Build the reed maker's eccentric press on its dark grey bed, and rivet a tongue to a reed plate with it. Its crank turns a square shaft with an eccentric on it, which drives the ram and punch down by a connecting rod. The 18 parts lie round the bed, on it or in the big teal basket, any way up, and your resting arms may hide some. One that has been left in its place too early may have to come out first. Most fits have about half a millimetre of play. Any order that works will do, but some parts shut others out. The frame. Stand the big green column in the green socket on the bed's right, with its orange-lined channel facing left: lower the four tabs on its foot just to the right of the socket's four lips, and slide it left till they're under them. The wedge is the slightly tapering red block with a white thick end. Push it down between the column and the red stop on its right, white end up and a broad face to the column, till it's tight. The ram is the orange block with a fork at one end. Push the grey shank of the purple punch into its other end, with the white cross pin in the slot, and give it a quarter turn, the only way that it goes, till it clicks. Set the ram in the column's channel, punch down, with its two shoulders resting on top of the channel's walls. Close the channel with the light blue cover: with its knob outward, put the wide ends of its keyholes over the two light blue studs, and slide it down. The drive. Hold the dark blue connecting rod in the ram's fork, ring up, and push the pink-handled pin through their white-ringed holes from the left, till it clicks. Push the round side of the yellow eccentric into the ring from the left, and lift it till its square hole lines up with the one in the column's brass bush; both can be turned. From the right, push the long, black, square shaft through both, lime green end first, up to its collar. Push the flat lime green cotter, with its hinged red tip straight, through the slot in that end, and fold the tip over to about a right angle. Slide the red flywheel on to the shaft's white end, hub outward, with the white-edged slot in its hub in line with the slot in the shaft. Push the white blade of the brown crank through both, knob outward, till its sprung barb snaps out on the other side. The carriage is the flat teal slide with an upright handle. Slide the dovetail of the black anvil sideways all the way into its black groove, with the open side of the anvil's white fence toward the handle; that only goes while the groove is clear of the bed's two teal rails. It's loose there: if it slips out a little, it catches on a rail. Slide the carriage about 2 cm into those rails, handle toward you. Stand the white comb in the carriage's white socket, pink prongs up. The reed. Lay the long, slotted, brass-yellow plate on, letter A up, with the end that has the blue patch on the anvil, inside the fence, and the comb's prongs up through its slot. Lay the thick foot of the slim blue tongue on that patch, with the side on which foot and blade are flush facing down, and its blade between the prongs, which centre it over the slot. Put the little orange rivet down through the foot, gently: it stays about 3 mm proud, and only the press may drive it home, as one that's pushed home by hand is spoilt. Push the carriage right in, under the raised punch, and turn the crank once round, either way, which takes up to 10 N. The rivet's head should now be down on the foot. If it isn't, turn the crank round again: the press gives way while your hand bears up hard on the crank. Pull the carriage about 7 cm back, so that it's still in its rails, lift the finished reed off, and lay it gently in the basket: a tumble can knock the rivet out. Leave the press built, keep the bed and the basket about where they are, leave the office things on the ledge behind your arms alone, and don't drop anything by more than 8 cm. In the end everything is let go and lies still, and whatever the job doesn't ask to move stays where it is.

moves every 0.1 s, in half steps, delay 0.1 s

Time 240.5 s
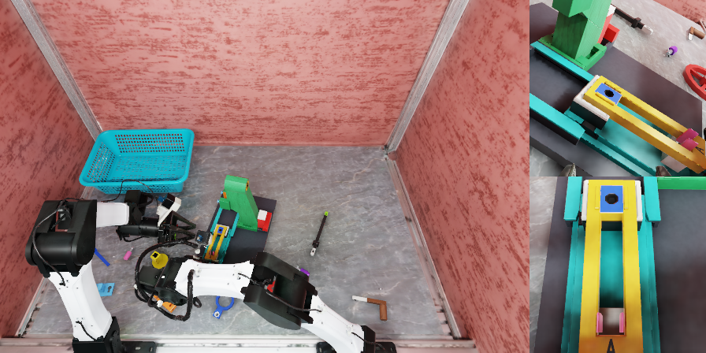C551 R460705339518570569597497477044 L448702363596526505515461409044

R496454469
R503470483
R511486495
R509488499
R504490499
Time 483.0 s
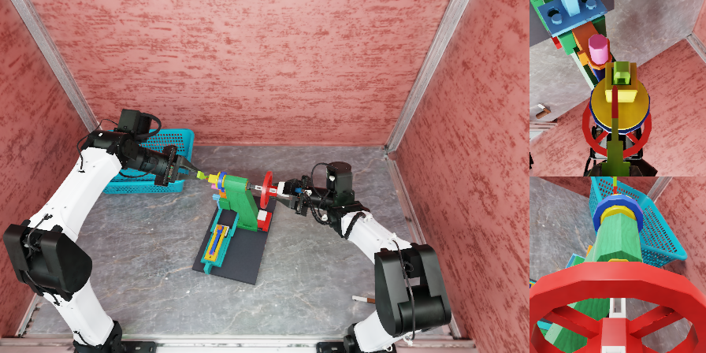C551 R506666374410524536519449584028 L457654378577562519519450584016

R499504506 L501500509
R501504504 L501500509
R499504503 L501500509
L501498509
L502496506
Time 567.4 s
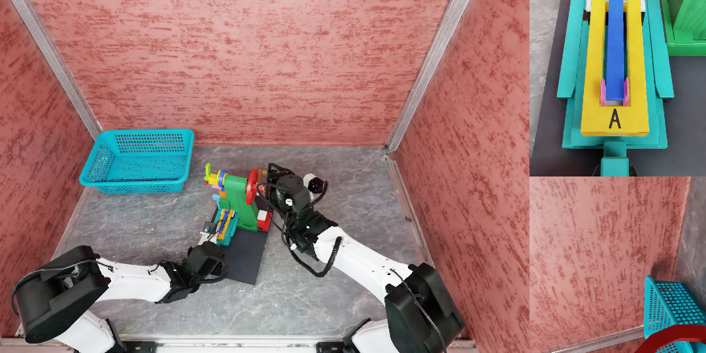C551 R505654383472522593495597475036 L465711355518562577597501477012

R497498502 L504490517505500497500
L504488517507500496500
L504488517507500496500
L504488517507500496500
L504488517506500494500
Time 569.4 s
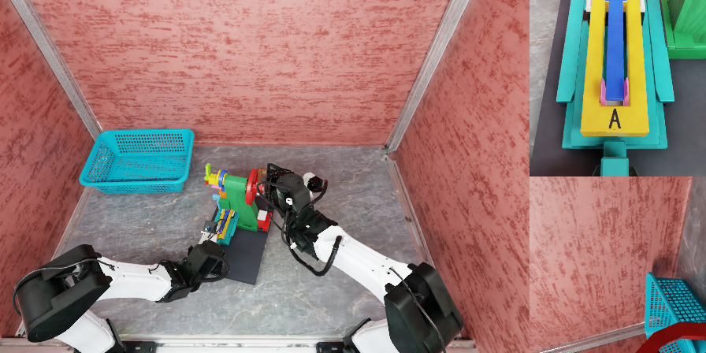C551 R504654383470522593495597476023 L465711355517561577597501477012

R500500500500500500490 L505488516507500496500
R500500500500500500490 L505488516506500494500
R500500500498500501491 L505488516506500494500
R500500500498500501495 L505488516506500494500
R500500500500500500495 L505488516506500494500
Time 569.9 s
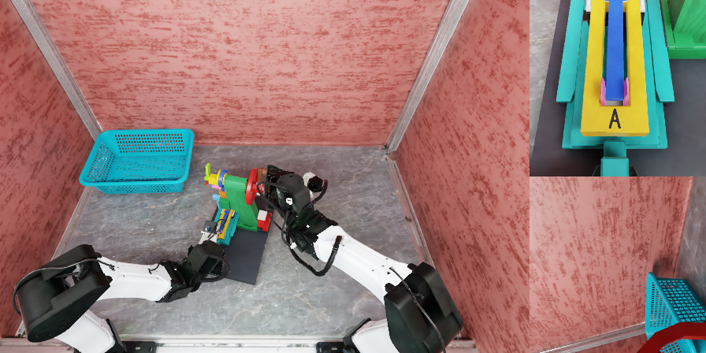C551 R504654383470522593495597476017 L465711355517561577597501477012

R500500500500500500495 L505488516506500494500
R500500500498500501505 L505488516506500494500
L505488516506500494500
L505488516506500494500
L505488516506500494500
L505488516506500494500
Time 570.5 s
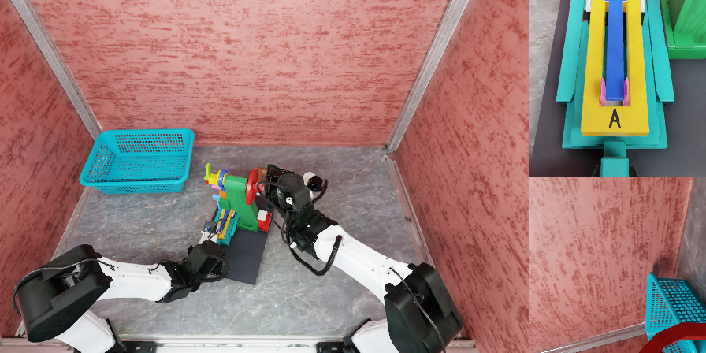C551 R504654383471522593495597476017 L465711355517561577597501477012

L505488516506500494500
L505488516506500494500
L505488516506500494500
L505488516506500494500
L505488516506500494500
L505488516506500494500
L505488516506500494500
R497500492 L505488516506500494500
R496500486 L505488516506500494500
R493498478 L505488516506500494500
R496498472 L505488516506500494500
R493498457 L505488516506500494500
R492500445 L505488516506500494500
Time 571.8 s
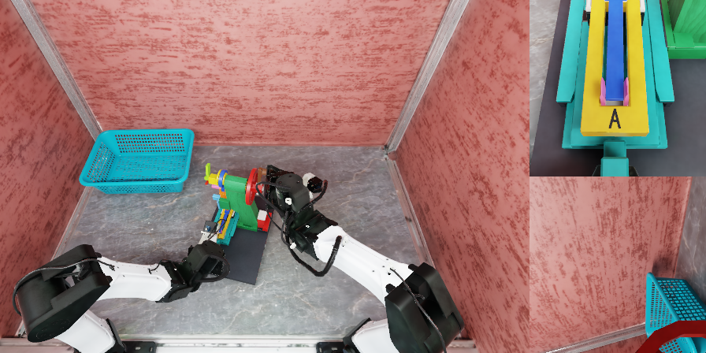C551 R504654382472523593494597475017 L465711355518561577597501477012

R491510439 L505488516506500494500
R491516439 L505488516506500494500
R491526443 L505488516506500494500
R489532447 L505488516506500494500
R490540452 L505488516506500494500
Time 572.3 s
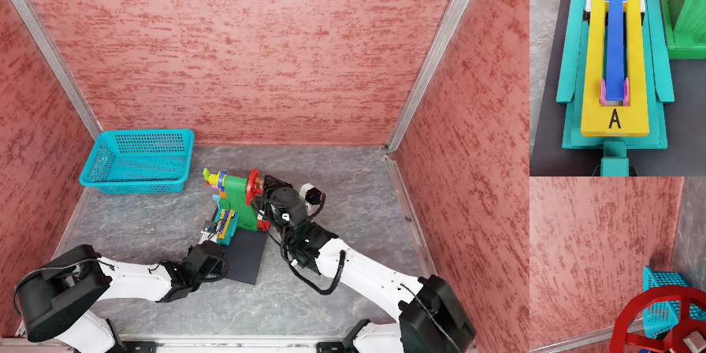C551 R502655373472522594494597476017 L465711355518561577597501477012

R490548456 L505488516506500494500
R492556462 L505488516506500494500
R492562467 L505488516506500494500
R494568473 L505488516506500494500
R496576479494496499500 L505488516506500494500
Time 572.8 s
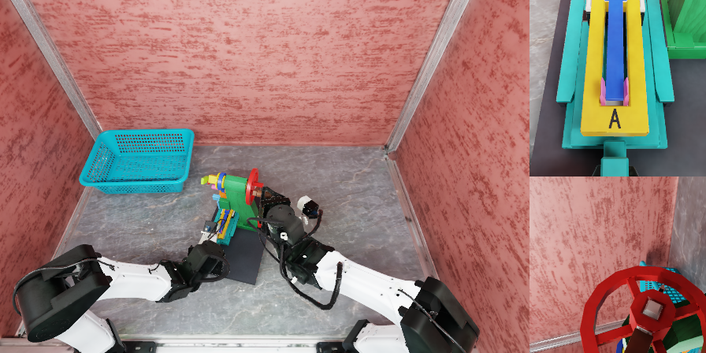C551 R501660367473519594493597479017 L465711355518561577597501477012

R498582489494496499500 L505488516506500494500
R501588497493498497500 L505488516506500494500
R502592506493498493500 L505488516506500494500
R501600512489496491500 L505488516506500494500
R504598524488496489500 L505488516506500494500
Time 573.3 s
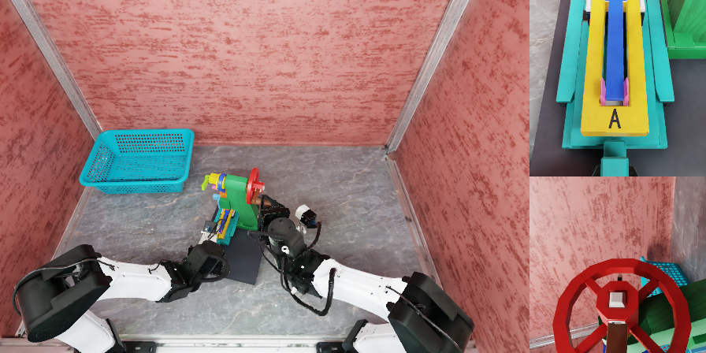C551 R500667366471516594490597480017 L465711355518562577597501477012

R509582535493498493500 L504488514507498496500
R510542541 L504488514507500496500
R506522534506494501500 L504488514507500496500
R509518539506496498500 L504488514507500496500
R509514542506496498500 L504488514507498496500
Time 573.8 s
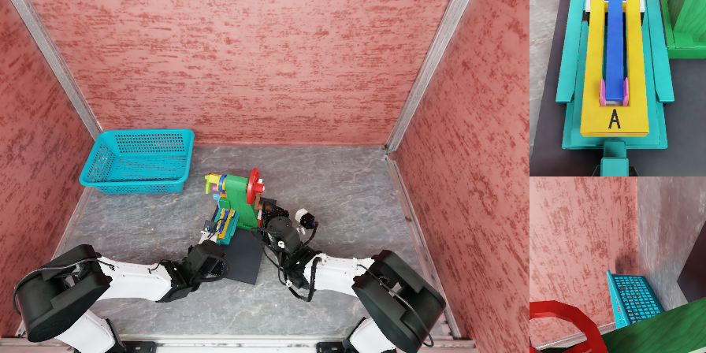C551 R502681374471524593493596473017 L465711355518562577597501477012

R511506546505498497500 L504488514507498496500
R510502548 L504488514507498496500
R510496548 L504488514507498496500
R512490547 L504488514507498496500
R511482546 L504488514507498496500
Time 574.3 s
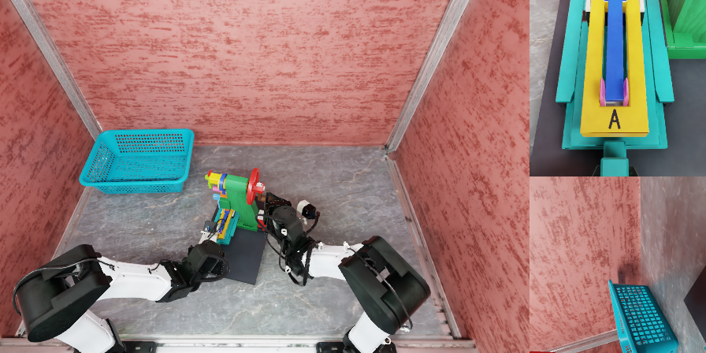C551 R504682383471523593493596474017 L465711355518562577597500477012

R510478541 L504488514507498496500
R510472537 L504488514507498496500
R505470530 L504488514507500496500
R506464527 L504488514507498496500
R507458524 L504488514507498496500
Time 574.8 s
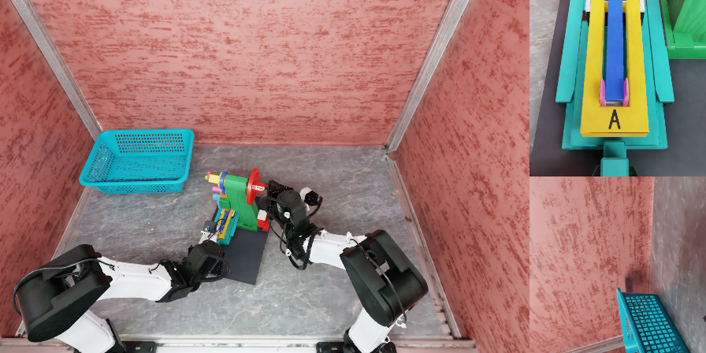C551 R506677391471523593493596474017 L465711355518562577597500477012

R507452517 L504488514507498496500
R507448510 L504488514507498496500
R505442504 L504488514507498496500
R503430498 L504488514507498496500
R501424490507500500500 L504488514507498496500
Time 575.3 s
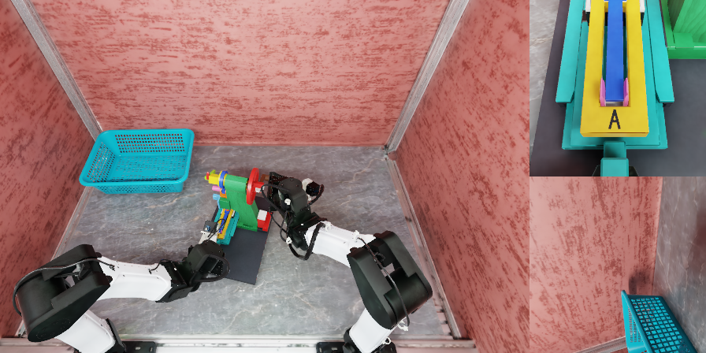C551 R506672393470527592495595471017 L465711355518562577597500477012

R499416484510500501500 L504488514507498496500
R498414475511500502500 L504488514507498496500
R496412469511500502500 L504488514507498496500
R497422459510500501500 L504488514507498496500
R494434451507500500500 L504488514507498496500
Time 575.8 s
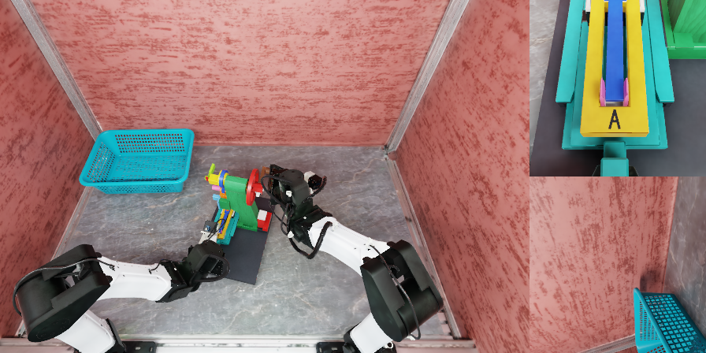C551 R506661391471525593494596473017 L465711355518562577597500477012

R493452449 L504488514507498496500
R492466452 L504488514507498496500
R493476457 L504488514507498496500
R495484467 L504488514507498496500
R495490470 L504488514507498496500
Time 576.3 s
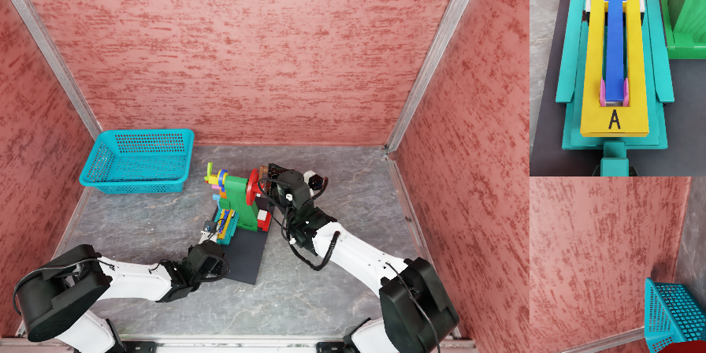C551 R505655385472523593495596474017 L465711355518562577597500477012

R495492470 L504488514507498496500
R492492467 L504488514507498496500
R493492464 L504488514507498496500
R492494462 L504488514507498496500
R492496467 L504488514507500496500
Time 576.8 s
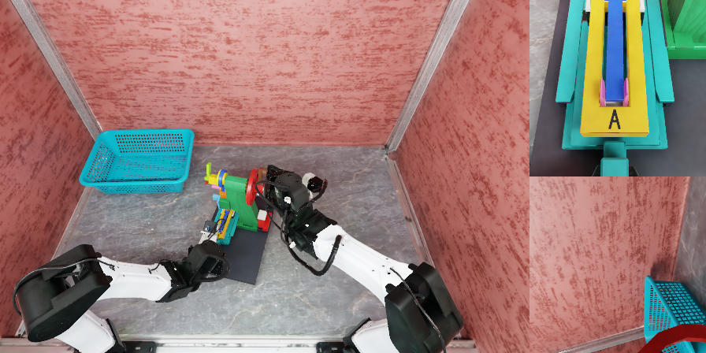C551 R504654382473523593495596474017 L465711355518562577597500477012

R494498473 L504488514507498496500
R496500479 L504488514507498496500
R497500481 L504488514507498496500
R497500481 L504488514507498496500
R496500483 L504488514507500496500
